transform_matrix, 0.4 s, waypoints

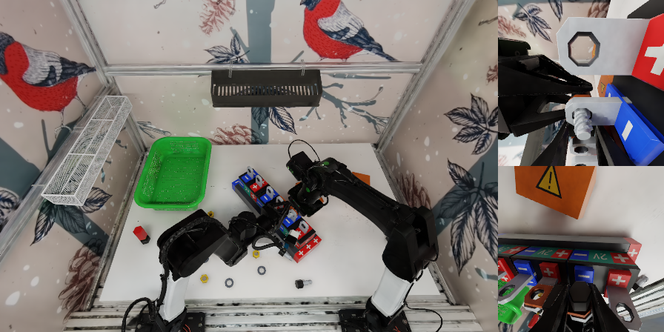R 314 -101 141, 12 12 -99, -80 -58 -17, 26. L 325 -63 138, 60 -80 -1, -1 1 -100, 31. Camera -111 72 887, 64 -1 -77, -2 -100 0
right matrix: 0.589 -0.799 0.121 0.314 -0.807 -0.578 0.117 -0.101 -0.023 -0.166 -0.986 0.141; gripper: 0.026
left matrix: -0.801 -0.014 0.599 0.325 -0.599 0.007 -0.801 -0.063 0.007 -1.000 -0.014 0.138; gripper: 0.031

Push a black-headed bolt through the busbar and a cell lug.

right matrix: 0.618 -0.778 0.112 0.310 -0.786 -0.604 0.134 -0.095 -0.037 -0.171 -0.985 0.141; gripper: 0.000
left matrix: -0.799 -0.013 0.601 0.327 -0.601 0.007 -0.799 -0.063 0.006 -1.000 -0.013 0.138; gripper: 0.047
